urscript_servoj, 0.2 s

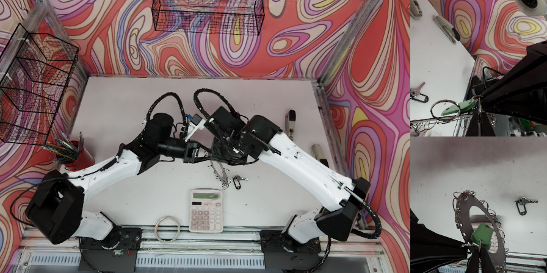R joints 52 87 92 -75 5 58, 213 -61 235, 26 20 -94, -10 -97 -23, 2. L joints -36 82 48 10 56 -36, 218 -31 225, -9 -97 -22, -55 -14 82, 2. Camera -123 -5 932, 50 0 -87, 1 -100 1
servoj([0.9129, 1.5246, 1.5976, -1.3007, 0.0932, 1.0128]) # right
rq_move(250) # right
servoj([-0.6296, 1.4371, 0.8412, 0.1805, 0.9797, -0.6330]) # left
rq_move(251) # left

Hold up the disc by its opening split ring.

servoj([0.9216, 1.5280, 1.6215, -1.3492, 0.1194, 1.0317]) # right
rq_move(255) # right
servoj([-0.6308, 1.4377, 0.8408, 0.1756, 0.9937, -0.6515]) # left
rq_move(255) # left
